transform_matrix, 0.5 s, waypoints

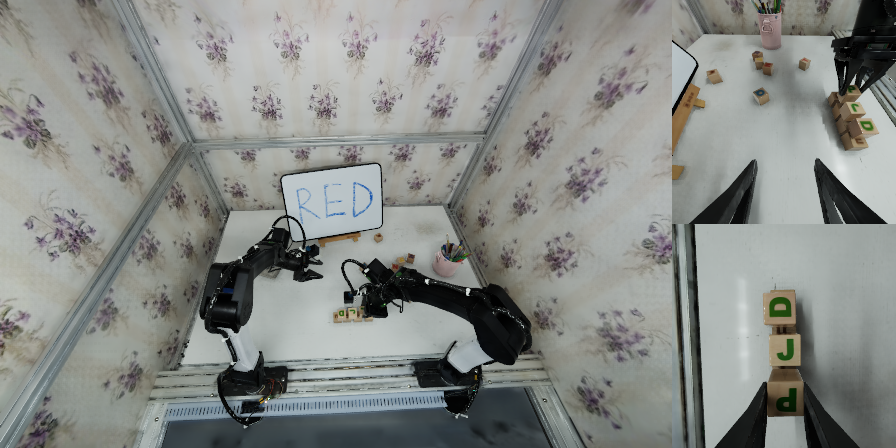R 189 -54 67, -1 41 -91, 100 -1 -1, 29. L 328 97 114, -1 -86 -51, -100 0 2, 52. Camera -141 53 910, 66 -2 -76, -4 -100 0
right matrix: 0.010 1.000 -0.007 0.189 0.914 -0.006 0.406 -0.054 0.406 -0.010 -0.914 0.067; gripper: 0.029
left matrix: 0.015 -1.000 -0.006 0.328 -0.511 -0.003 -0.860 0.097 0.860 0.016 -0.511 0.114; gripper: 0.052

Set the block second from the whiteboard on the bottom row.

right matrix: 0.003 1.000 -0.005 0.188 0.913 -0.001 0.408 -0.055 0.408 -0.006 -0.913 0.069; gripper: 0.000
left matrix: 0.016 -1.000 -0.006 0.328 -0.513 -0.003 -0.858 0.097 0.858 0.017 -0.513 0.114
